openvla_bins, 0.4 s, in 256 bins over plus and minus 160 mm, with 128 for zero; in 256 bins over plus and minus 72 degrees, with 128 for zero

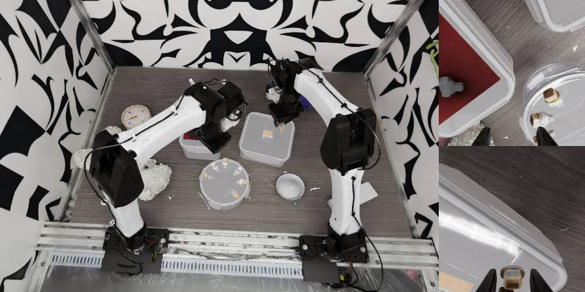R 219 -85 895, 2 48 87, 93 -34 17, 27. L -21 -1 784, 2 41 91, 70 64 -30, 41. Camera 843, -1 -47 -88

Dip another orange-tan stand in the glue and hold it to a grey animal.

128 128 128 128 128 128 74 105 87 146 129 149 184 116
